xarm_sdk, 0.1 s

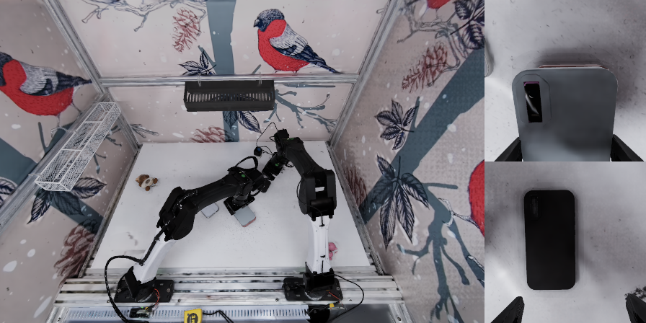R 476 -180 93, 19 33 -92, 86 -50 0, 92. L 320 -34 40, 15 10 -98, 59 -81 1, 75. Camera -127 -60 883, 64 1 -76, -1 -100 -1
right.set_servo_cartesian([475.6, -179.9, 93.1, 179.9, -22.3, 59.8])
right.set_gripper_position(844)
left.set_servo_cartesian([320.0, -33.8, 39.9, 179.7, -10.4, 36.1])
left.set_gripper_position(685)

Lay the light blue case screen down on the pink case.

right.set_servo_cartesian([475.4, -179.9, 93.0, 179.9, -22.3, 59.7])
right.set_gripper_position(850)
left.set_servo_cartesian([321.5, -38.1, 33.8, 178.7, -9.7, 35.5])
left.set_gripper_position(628)
